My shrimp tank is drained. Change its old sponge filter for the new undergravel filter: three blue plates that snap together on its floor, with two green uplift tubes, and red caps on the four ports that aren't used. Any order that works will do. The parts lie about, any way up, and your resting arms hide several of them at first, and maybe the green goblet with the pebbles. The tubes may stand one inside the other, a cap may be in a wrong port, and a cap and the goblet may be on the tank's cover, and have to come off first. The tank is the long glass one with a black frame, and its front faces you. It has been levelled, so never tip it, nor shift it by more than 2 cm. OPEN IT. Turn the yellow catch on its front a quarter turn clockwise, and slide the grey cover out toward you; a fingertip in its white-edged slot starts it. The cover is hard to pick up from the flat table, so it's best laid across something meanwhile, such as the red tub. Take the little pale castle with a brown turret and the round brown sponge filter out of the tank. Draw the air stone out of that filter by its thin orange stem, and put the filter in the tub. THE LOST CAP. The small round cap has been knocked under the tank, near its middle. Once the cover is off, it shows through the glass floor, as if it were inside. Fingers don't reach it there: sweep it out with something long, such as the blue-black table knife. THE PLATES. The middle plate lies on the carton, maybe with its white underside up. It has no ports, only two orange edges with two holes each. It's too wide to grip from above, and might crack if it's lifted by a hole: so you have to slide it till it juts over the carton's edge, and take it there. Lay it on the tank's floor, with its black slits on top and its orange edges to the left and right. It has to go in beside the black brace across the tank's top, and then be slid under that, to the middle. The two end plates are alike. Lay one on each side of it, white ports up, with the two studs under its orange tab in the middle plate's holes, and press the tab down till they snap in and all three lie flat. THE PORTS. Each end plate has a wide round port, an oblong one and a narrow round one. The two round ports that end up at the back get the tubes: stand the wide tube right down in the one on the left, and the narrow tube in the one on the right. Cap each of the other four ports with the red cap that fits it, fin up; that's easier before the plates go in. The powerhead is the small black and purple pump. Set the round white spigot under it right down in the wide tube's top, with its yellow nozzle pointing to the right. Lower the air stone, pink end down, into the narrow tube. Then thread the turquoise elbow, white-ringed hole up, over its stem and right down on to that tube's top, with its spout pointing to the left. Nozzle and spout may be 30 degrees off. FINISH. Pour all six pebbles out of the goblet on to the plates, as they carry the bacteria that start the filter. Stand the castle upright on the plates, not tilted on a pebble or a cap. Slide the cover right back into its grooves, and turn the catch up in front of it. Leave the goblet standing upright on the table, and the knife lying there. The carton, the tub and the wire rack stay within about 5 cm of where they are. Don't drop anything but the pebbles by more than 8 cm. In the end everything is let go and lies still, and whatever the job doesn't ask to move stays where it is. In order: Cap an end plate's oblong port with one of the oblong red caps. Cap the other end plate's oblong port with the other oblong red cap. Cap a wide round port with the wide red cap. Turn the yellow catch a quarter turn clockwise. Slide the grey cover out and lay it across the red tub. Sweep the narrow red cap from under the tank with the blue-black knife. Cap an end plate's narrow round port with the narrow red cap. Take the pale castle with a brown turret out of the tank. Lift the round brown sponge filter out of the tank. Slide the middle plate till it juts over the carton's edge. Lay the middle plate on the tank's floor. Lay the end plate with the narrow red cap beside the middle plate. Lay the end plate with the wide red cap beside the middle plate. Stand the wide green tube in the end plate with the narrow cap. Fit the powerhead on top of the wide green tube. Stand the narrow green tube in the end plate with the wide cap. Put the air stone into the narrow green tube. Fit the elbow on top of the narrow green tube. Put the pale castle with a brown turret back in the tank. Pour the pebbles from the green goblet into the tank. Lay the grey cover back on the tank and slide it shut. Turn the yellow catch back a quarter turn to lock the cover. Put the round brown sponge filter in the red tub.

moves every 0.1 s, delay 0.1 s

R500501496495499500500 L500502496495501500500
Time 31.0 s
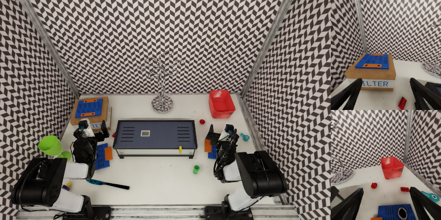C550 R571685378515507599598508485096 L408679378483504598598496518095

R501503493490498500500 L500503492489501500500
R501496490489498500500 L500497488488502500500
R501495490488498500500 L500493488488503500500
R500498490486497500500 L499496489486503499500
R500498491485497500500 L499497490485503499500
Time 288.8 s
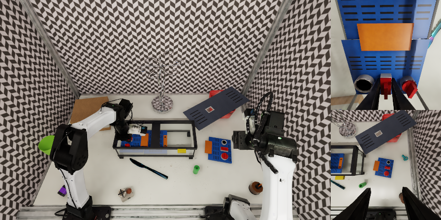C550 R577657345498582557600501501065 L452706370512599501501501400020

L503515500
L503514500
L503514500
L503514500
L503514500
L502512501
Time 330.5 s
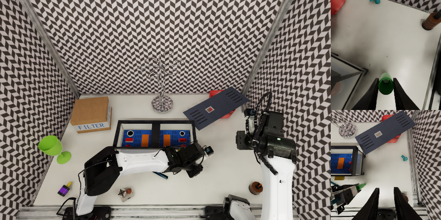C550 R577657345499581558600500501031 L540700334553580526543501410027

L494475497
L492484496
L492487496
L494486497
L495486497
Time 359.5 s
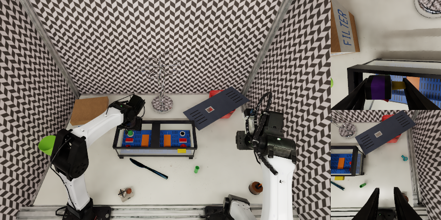C550 R577657345499581558600500501031 L451692381483592535599517502065

L500504498
L500504498
L499504498
L499504498
L499503498
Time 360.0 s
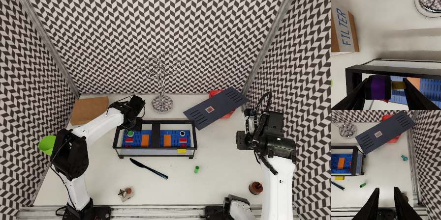C550 R577657345499581558600500501031 L452693381483592535599517502065

L499502499
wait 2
L501501499
L503501498
L504501497
L505501496
L505500497
L505500497
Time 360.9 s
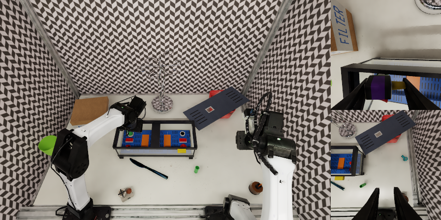C550 R577657345499581558600500501031 L453694380483593534599517502065

L503499498
L501499499
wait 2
L501500498497500495500
L502500498494501490500
L501500499492501487500
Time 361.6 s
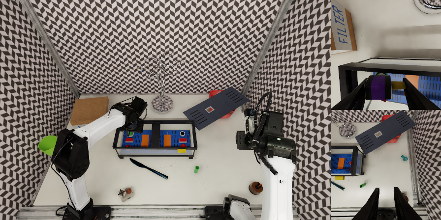C550 R577657345499581558600500501031 L453694380484593534599517502065

L502500500491502486500
L501500501494502488500
L501500503496502491500
L500499504498502493500
L500502504499502495500
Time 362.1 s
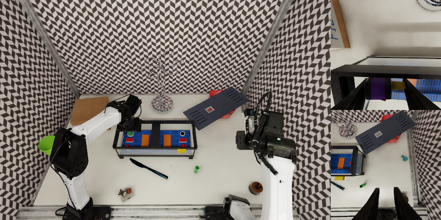C550 R577657345499581558600500501031 L452696380494596527600505502065

L501504503499502496500
L501506502499502497500
L500506501
L500504501
L500503501
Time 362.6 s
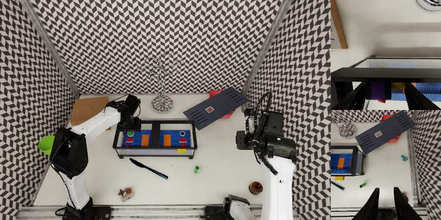C550 R577657345499581558600500501031 L452697380496596526600503502065

L500503501
L500503501
L500503501
L500503500
L500503501
L500503501
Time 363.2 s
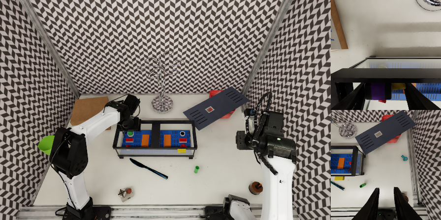C550 R577657345499581558600500501031 L452697380497597526600503501065

L500503501
L500503501500500499514
L500503501500500499511
L500502500500500499507
hold
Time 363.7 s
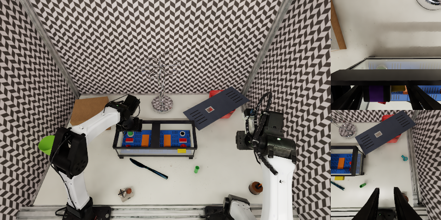C550 R577657345499581558600500501031 L452698380498597525600502501077

L500498500
L500498500
R493510496501502500509 L498484497499500501500
R486520493501504500509 L497469495
R473535485502506500506 L495458495
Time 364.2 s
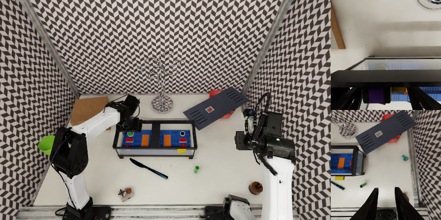C550 R575659344498582558600501502037 L452697380498597525600502501077

R467540482504508500500 L494452496502500500500
R466542482505510500500 L485456488503501501500
R470540486505512501500 L477457480505501500500
R473536490506515501500 L461455468509501500500
R473536492507516502500 L449456458512501500500
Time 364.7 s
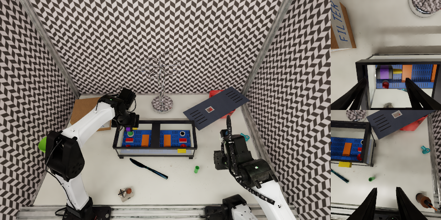C550 R556678333493582556600502509040 L448685378498596527600501500077

R470536491508515503500 L442459453513501501500
R468536490509515504500 L443459456515502500500
R468536493508513504500 L446461458515504500500
R469536496508511503500 L447464457514505500500
R483530508508511503500 L449465457513506500500
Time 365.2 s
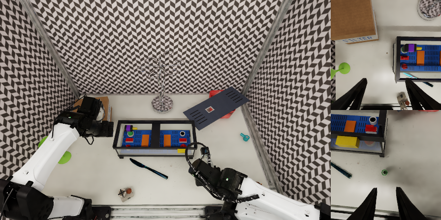C550 R540697324494583555600501510040 L424670359498591542600501503077

R494524518507509502500 L451467455512506501500
R501511520507508503500 L459473461510505501500
R500500516507505503500 L468479467508505501500
R499496510506502501500 L487489481504506500500
R502497507505501499500 L501496491501508499500
